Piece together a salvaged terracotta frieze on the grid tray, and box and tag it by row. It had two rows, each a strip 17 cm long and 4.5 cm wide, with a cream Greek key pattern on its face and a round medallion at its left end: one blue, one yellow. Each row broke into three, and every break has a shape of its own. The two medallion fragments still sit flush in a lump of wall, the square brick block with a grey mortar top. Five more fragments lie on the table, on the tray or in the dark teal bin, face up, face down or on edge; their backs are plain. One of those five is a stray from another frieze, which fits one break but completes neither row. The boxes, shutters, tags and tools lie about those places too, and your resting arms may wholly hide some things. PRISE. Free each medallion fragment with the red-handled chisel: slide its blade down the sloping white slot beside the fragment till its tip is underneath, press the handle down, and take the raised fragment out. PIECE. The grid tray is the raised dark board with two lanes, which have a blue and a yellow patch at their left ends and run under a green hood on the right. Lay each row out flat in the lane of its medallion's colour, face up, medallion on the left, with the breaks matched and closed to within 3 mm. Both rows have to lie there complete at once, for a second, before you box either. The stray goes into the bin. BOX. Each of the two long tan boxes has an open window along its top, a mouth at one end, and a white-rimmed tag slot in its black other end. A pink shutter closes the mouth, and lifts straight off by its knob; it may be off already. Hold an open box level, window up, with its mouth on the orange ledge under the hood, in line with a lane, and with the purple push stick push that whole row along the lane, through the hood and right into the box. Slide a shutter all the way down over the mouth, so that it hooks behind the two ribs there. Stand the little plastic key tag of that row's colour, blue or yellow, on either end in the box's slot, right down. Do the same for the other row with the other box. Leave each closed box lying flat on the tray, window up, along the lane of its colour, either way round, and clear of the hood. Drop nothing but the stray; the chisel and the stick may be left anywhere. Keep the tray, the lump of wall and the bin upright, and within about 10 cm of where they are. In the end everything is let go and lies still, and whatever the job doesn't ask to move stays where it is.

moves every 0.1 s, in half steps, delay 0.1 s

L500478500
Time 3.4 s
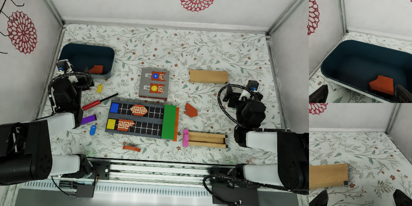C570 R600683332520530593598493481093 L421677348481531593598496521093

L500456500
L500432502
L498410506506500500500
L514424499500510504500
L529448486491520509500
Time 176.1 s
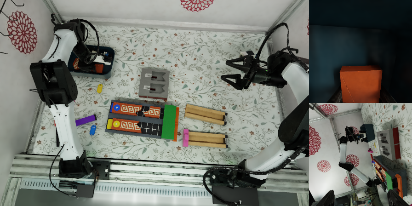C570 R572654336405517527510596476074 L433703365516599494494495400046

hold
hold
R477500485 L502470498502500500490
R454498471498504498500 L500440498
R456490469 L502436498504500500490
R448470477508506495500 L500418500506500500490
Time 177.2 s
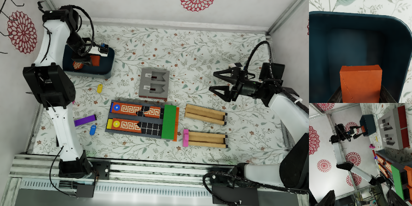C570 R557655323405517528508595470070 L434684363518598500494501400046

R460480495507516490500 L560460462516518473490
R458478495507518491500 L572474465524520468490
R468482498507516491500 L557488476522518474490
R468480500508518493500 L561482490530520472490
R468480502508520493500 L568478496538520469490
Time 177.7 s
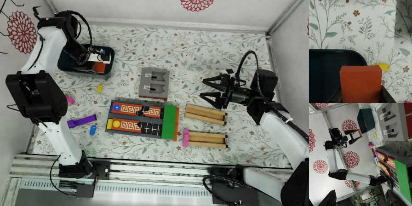C570 R548653317406519530509594468070 L444677352533594505487510401046

R474484502508518493500 L556488494528518474490
R470480500510518493495 L563478490532520472490
R470476502510520495495 L570474493538520467490
R476482504510518495500 L557486490528518472490
R476480502510518497500 L563476490532518470490
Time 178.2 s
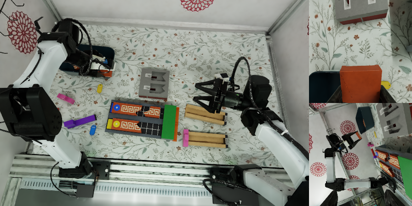C570 R540653311407522531511593466066 L455675343548587514482525405046

R476478506510520497500 L570472491538520467490
R480480507512518497500 L557482488530518472490
R478474503512518497500 L565472488534520470490
R478474505512520497500 L570466491538520465490
R482476507512518499500 L557478490530516472490
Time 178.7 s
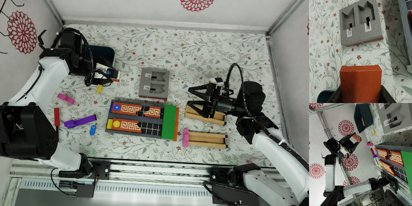C570 R534653307409524533512593465066 L464672337562575522479543412046

R482476507512518499500 L563470486532518470490
R485476511512520499500 L569464487536518466490
R487476511512518501500 L557472488528516470490
R487472509512518501500 L563466486530516468490
R487472511512518501500 L567460486536516464490
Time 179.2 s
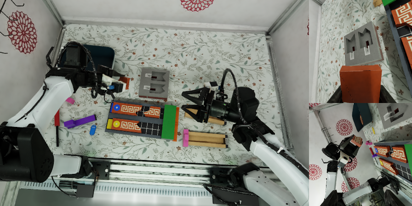C570 R530653304410526535513592463066 L475668330575561526479558422046

R489472513514516501500 L555470488528514470490
R489472513514516503500 L561462486530516468490
R489474515512518503500 L563456490534516466490
R485472511512516503500 L569460476536518464490
R483468513514516505500 L574454471538520461490
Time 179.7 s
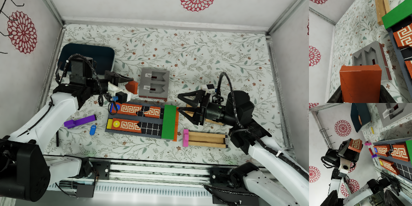C570 R526654302411528535514591462066 L486666322586544526483571432046

R493466518516516505500 L569446480540518461490
R499466522516516507500 L565442482540516461490
R504466524516514507500 L561442482540514463490
R503466522516514507500 L557442482538512463490
R503464520516512507500 L553442483538512465490
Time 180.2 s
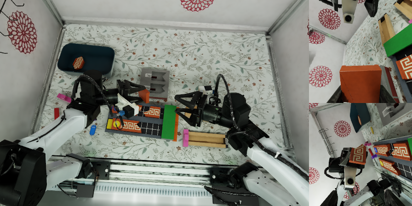C570 R524654302411529537514591462066 L497663315594526522491582444046

R503466520516512505500 L549446485536510468490
R503468518514510505500 L545456487532510470490
R501474512510506505500 L543462487528508472490
R501482508506504504500 L528468498523502478490
R500490504 L526468500521500481490
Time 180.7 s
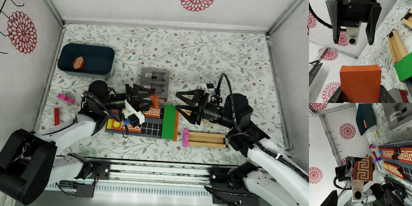C570 R525651304413525542510594466066 L506657309599508515499590457046

R500494502 L522472505519498483490
L522482505515498485490
L521488509513496487490
L519488511511494489490
L521488513509494489490
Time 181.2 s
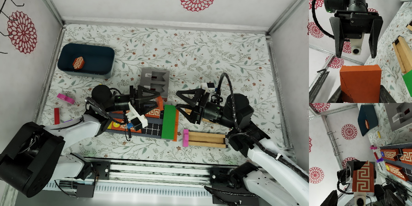C570 R525650304413524543509594467066 L510654306599500511504593464046

L515490515509494491490
L515492519507492491490
L517490521507492491490
L519488519507494490490
L515488521507494491490
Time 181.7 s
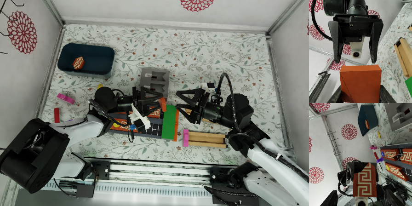C570 R525650304413524543509594467066 L512654305599499510505593464046

L510484523509492491490
L508480524509492491490
L507480522509492491490
L507482522509492491490
L507484518508494493490
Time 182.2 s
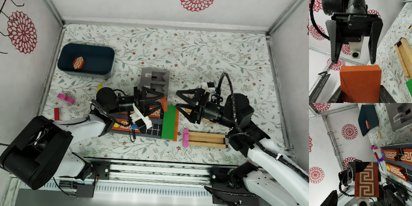C570 R525649304413523543509594468066 L514654306599497511507594465046

L503488512506496494490
L500490506504498496490
L500496502
hold
hold
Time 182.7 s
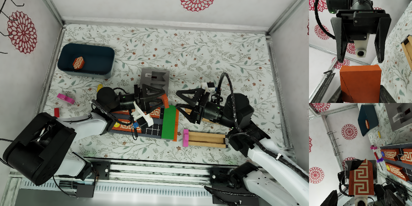C570 R525650304413524543509594467066 L514652308599494513510594468046

hold
hold
R486500495502500498500
R475500492502500496500
R469500490502500494500
R480502497500502494500
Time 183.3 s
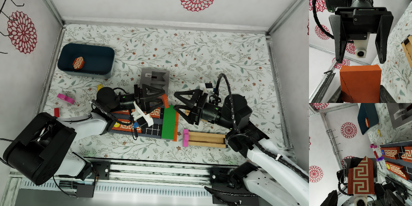C570 R522649303412524541511594468066 L514652308599494513510594468046

R486506503500504494500
R488510503500504494500
R484510499500504494500
R482508499500504494500
R482506501500504494500
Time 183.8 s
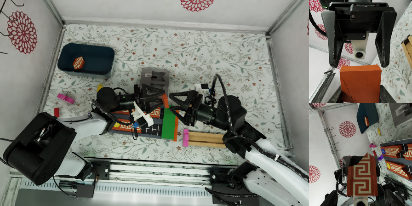C570 R518649301413526541513594469066 L514652308599494513510594468046

R486506503500504494500
R492506503
R498508504
R500508504
R500506502
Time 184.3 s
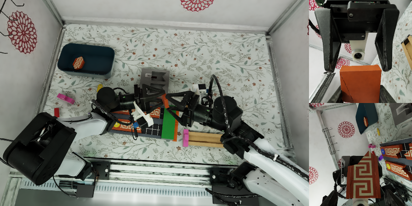C570 R516649301414528542515594469066 L514653308599494513510594468046

R500506502
R498506502
R498504500500500500464
R498502500502500500464
R500498500502500500481
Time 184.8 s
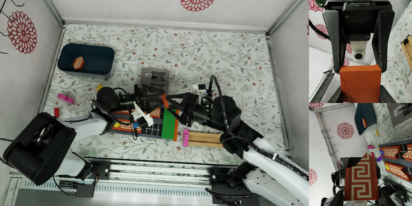C570 R516650302414529543515593468045 L514653308599494513510594468046

R500498500502500500486
R500498500502500500486
R500498500502500500486
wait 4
L500500500500500500517
L500500500500500500517
L500500500500500500513
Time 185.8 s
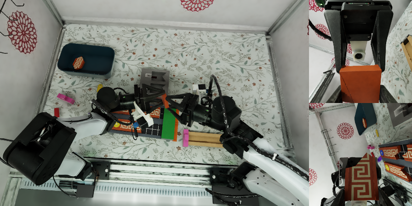C570 R516650302415529543516594469045 L514653308599494513510594468061

hold
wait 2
R508498501 L486500497
R518498507 L474500496500498500500
R522504505508492495490 L463500490
R526512500517484489490 L455500485
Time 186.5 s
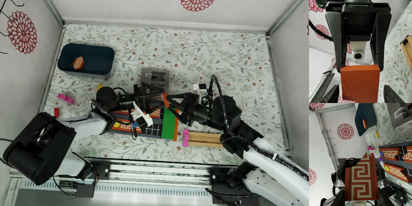C570 R518650303415529545516594470045 L512653308599495514509594467062

R513522487527474482490 L441502480496496504500
R500530476531468478490 L430508476491494509500
R492538470535464476490 L420520477479486515500
R490548471534464474490 L418538479469482522500
R488554473534464472490 L419556481460480527500
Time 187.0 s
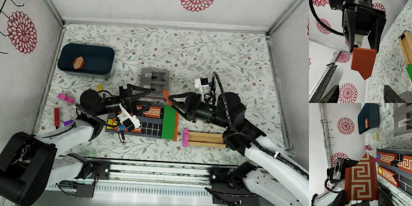C570 R518650302412529538529596494045 L499651306598498522509593465062

R488556471534464470490 L417570483452478531500
R488556469534464470490 L417582481446478532500
R488554471534464470490 L418588477444480532500
R488550469534464472490 L420586475444480532494
R486548471534462472490 L420576473446482530494
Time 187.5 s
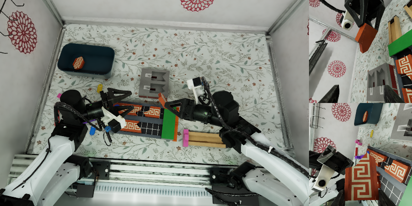C570 R517658300412536530543587523045 L481659306590521537504584445059

R486542471534462474490 L420566469448482529500
R486540473536462474490 L421564463450484527500
R486534473536462474490 L423562457450484525500
R484530475536462474490 L423562455450484525500
R484532475536464474490 L423560457452482525500
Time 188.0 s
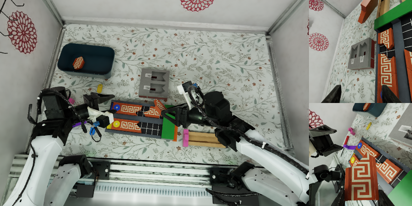C570 R514664297413544523549572549045 L466665306579542544503569428056

R486536475536464474490 L425560457452482527500
R490540477536466472490 L425556457454482527495
R493540480536468472490 L425552457454482527495
R493540482536470472490 L425548459456484525500
R493540482536470472490 L427546459456484525500
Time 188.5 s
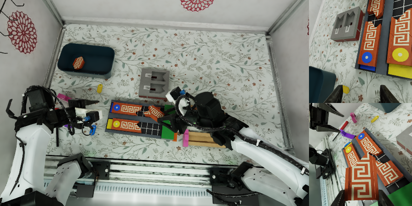C570 R511669292416552516544547577045 L448675303562567541508546412052

R493540482536470472490 L431544458457484523500
R493540484536470472490 L433540460457484523500
R495540484536470472490 L437538462459484521500
R495542484534470470490 L440536464461484519500
R495542484534472470490 L442532464463486518500
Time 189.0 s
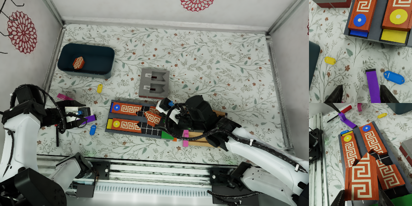C570 R508674290422560515532519593045 L433681301545583533515529405052

R495542484534472470490 L446530463463486516500
R497544486532474472490 L450528465465486514500
R499544488530476474490 L454526465467484514500
R501542492523482478490 L458526465467484512500
R504540494517486481490 L462522466469486510500
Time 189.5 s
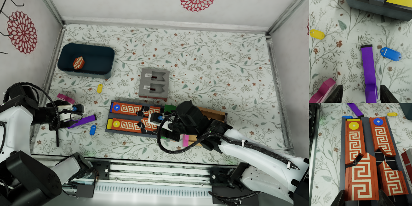C570 R506679287428567517518495598045 L422686299533591524521517404052

R506530496507492488490 L466520468470486508500
R506524496501496492490 L472518468474488508500
R506518496498500494490 L482514469478490503500
R506516494496500494490 L488514473482492503500
R506516494496500496490 L490514477482494501500
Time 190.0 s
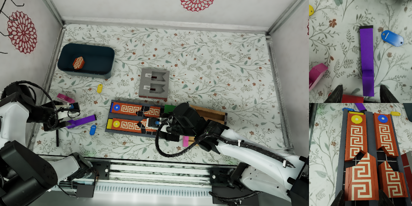C570 R506682287431569519513486598045 L415689297525596515527508404052

R503516492494500496490 L490514477484494501500
R503516492494500496490 L495512478486496499500
R504514494494500496490 L495512478488496499500
R504510494 L495512480488496499500
R504506494 L497512480488496499500
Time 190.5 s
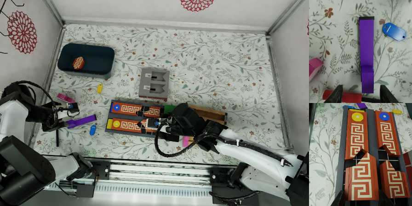C570 R506683287431570518512487598045 L412691297522597512530505405052

R504506494 L501508482490496499500
R504506496 L503506482490498499500
R504506496 L507504482492498497500
R504504496 L507504480492498497500
R504504496 L509504479492500495500
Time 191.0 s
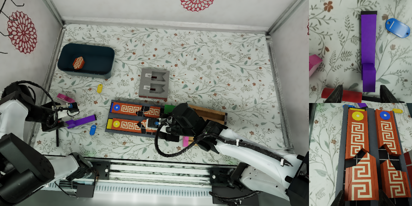C570 R507683287432571517512488598045 L411692297521597511531504405052

R502502496 L509504479492500495500
L511504479492500495500
L511502481492500495500
L509502485494500496500
L507504490
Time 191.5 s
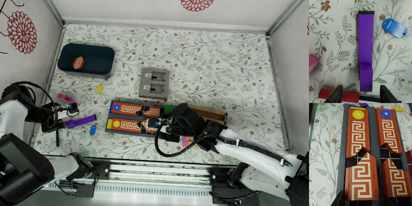C570 R507684287432571517512489599045 L412692295522597509531502405052

L504504494
L504502496
L504502496
L502502498
hold
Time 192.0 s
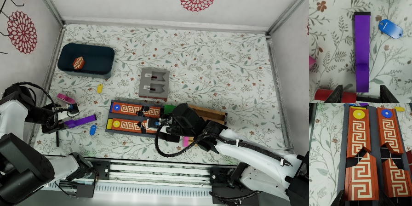C570 R507684286432571516512489599045 L412692294523597508531500405052

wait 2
R502508502 L500508500
R504516502500502502490 L500518500
R502524502 L500524502
R498522502500502506490 L496526506
R496518504 L493526510
R500516504 L493528510
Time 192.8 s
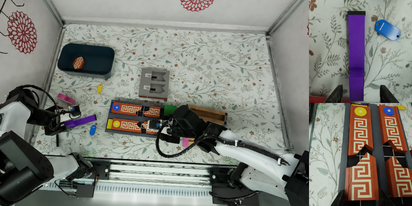C570 R507686286430569516512489599045 L414696293524597506531498405052

R504516504 L491528513
R504516504 L491528513
R500516500 L491518513504500504500
R494516496 L491510513504500504500
R492514497 L491502511504500504500
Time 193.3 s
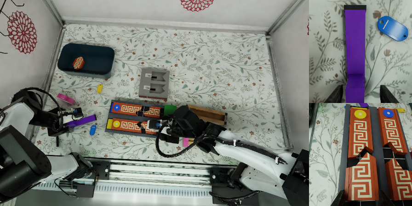C570 R506686286429568516513490599045 L414700293524597506531498405052

R492514497500502494490 L493502510
R496512500500502494490 L495502508
R500510506500502494490 L495502508
R497512512490504495490 L494500506502500502475
R493514516478504495490 L496500504502500502475
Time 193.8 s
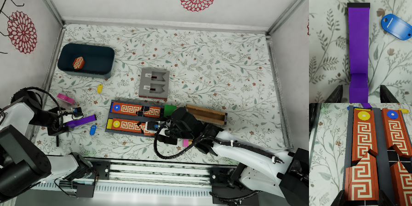C570 R504687284429568514512491599045 L413701294523597507531499405040

R493514512480502495490 L496500502502500502486
R495508510486502497490 L498500502502500502480
R492508505492502495490 L498498500500500500480
R494506504494502494490 L500498498500500500488
R490506505496502494490 L500498498500500500488
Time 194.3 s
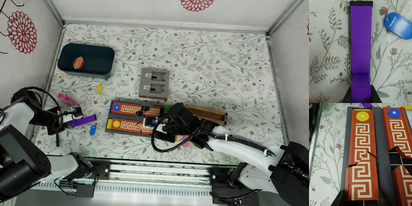C570 R502688286428569509512500599045 L413701294522597507531500405020

R488506505 L500498498500500500488
R488506505 L500498498
R490506505 L500498498
R494506502
R496506502
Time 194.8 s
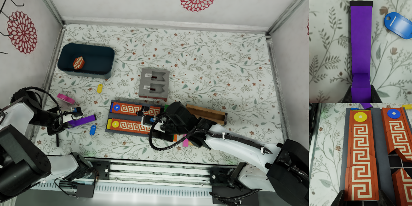C570 R501688286428569509513501599045 L412701294522597508532500405020

R496506502
R496506504502500496515
R498506502502500496515
R500500502502500498512
R500496506
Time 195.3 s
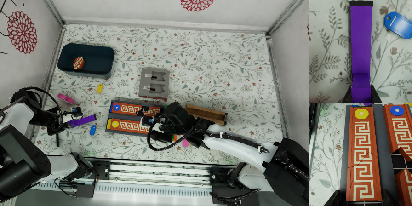C570 R500689286430571508513501599059 L412701294522597508532500405020

R500496506
R500496506
R500496506
R500496504
R500494504
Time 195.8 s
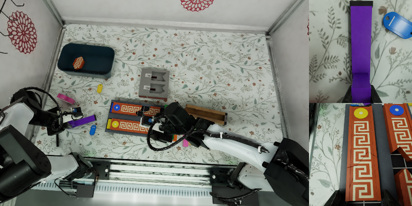C570 R501689286430571509513501599059 L412701294522597507532500405020

R500496502
R500496502
R498496502
R498496502
R498496500
R498496500
R498496500
R498496500
R498496500
R498496500
R498496502
R498496502
R498496500
R498496500
R498496500
R500496502
hold
hold
R498496498
R498496498
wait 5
R500488500 L500488502
R500478500 L500476502
R502468502 L500466502
